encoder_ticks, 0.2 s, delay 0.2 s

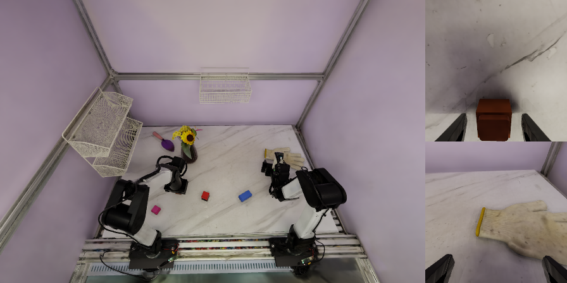R joints 6 104 23 60 17 4, 403 -303 59, 92 -19 -35, -19 -98 5, 93. L joints -18 91 49 -41 -2 -8, 264 223 23, 12 -1 -99, -17 -99 -1, 56. Camera -127 59 890, 64 -2 -77, -2 -100 1
2114,3229,2314,2729,2243,2089,93,1845,3085,2600,1583,2030,1961,56

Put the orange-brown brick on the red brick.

2114,3229,2314,2729,2243,2089,93,1845,3093,2600,1584,2030,1961,44
